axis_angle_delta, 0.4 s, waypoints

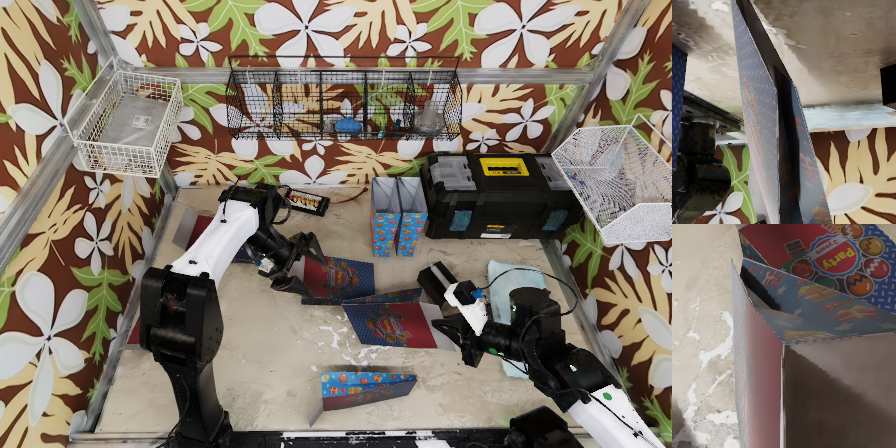R 194 -139 182, 47 73 -50, 78 -60 -14, 2. L 300 102 186, -26 -71 -65, 94 -33 0, 81. Camera -107 68 878, 62 -1 -78, -1 -100 0

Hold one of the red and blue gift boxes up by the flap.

right position: -0.6 0.0 2.1; rotation: 0.16 -0.81 0.57 13.5; gripper: 0.0
left position: -1.2 -1.0 0.7; rotation: -0.47 0.85 0.23 10.4; gripper: 8.0
